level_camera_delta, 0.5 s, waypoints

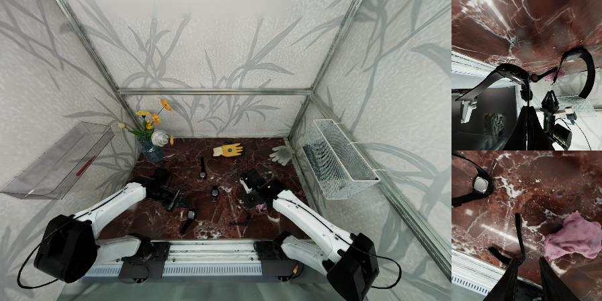R 115 674 251, -14 96 24, 90 2 43, 31. L -183 674 218, 77 62 -18, 33 -14 93, 2. Camera 800, 0 77 64, 100 0 0

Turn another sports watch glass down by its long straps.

R500500500500500500501 L494521506459469518498
